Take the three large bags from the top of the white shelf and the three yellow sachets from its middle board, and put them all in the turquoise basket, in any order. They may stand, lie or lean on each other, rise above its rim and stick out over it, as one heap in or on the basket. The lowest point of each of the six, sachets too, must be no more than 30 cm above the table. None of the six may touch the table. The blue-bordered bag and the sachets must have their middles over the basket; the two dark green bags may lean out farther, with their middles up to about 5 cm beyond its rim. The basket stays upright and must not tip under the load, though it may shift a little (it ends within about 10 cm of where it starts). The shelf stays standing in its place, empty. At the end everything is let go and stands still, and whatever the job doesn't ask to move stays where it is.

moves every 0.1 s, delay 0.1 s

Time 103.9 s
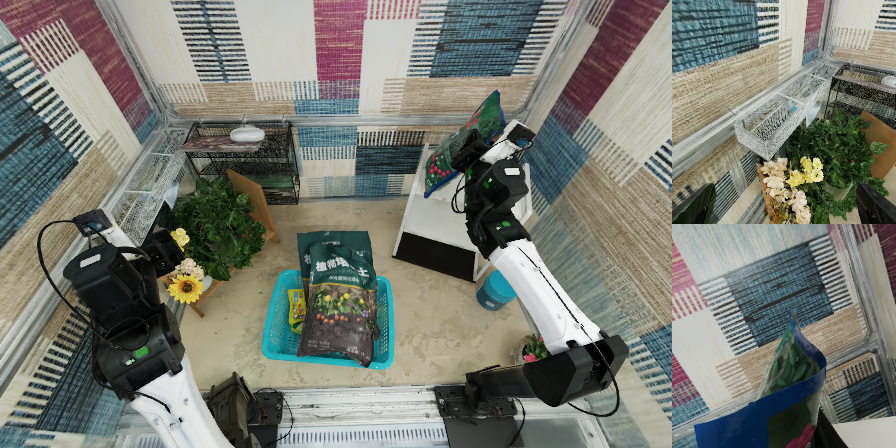C552 R582597392522477595591539488034 L404608326445521581583500556094

R501502501
hold
hold
hold
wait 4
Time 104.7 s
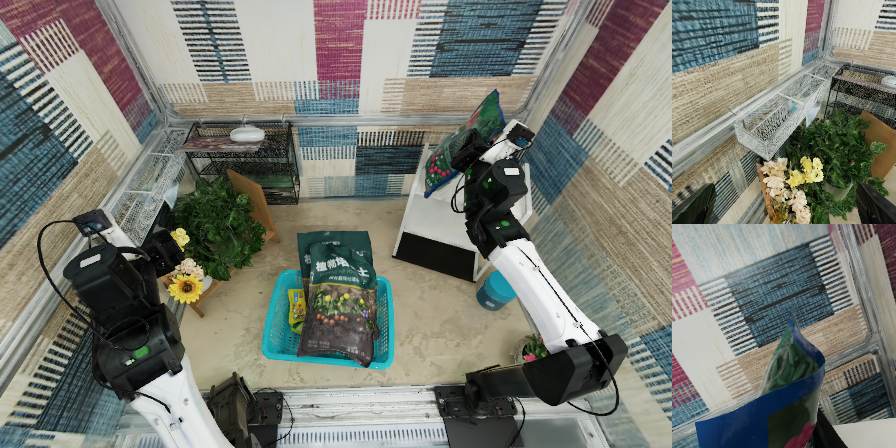C552 R582597393522477595591539488034 L404608326445521581583500556094

R500502501
R502496498
R505491496
R510481490
R515471484
R518462474
R520455464
R514450447503499503490
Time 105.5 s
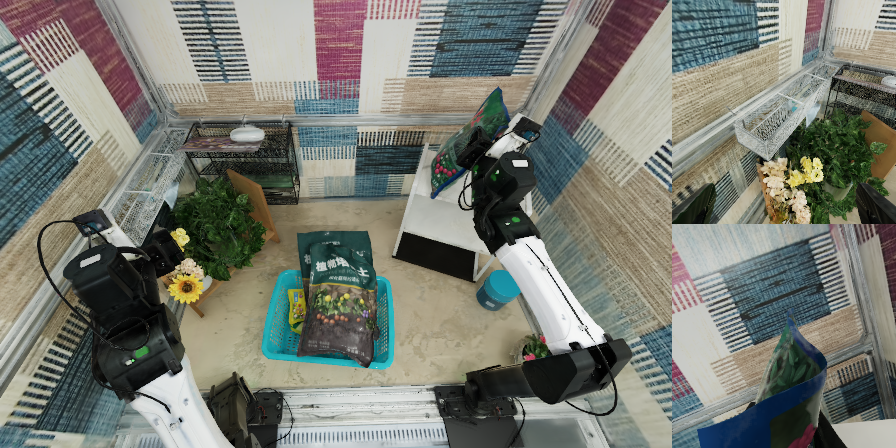C552 R585595392522483596593534485033 L404608326445521581583500556094

R508444431503497505490
R499444418501495507490
R492445412501493509490
R480452418502488511490
